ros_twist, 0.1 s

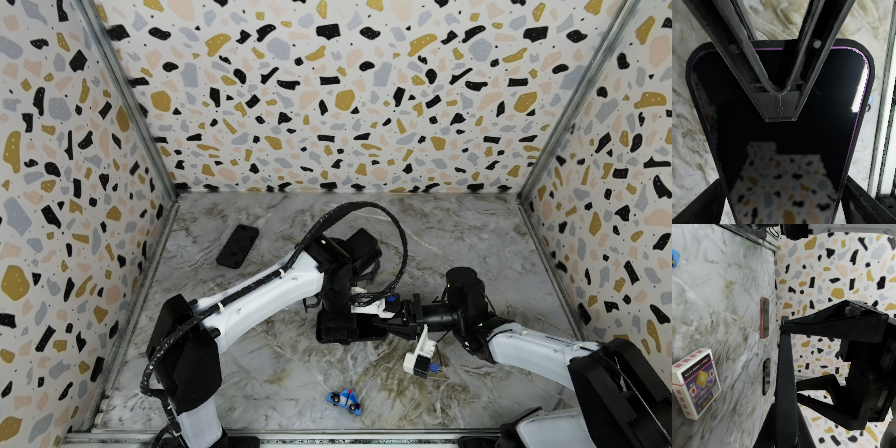R 214 -40 166, 0 98 -20, 2 20 98, 8. L 217 30 164, 0 -18 -98, -100 3 0, 77. Camera -138 62 889, 65 -1 -76, 0 -100 1

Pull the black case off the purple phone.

right_twist: {linear: {x: 0.000, y: 0.000, z: 0.000}, angular: {x: 0.00, y: 0.00, z: 0.00}}
right_gripper: {position: 0.000}
left_twist: {linear: {x: 0.000, y: 0.000, z: 0.000}, angular: {x: 0.00, y: 0.00, z: 0.00}}
left_gripper: {position: 0.072}
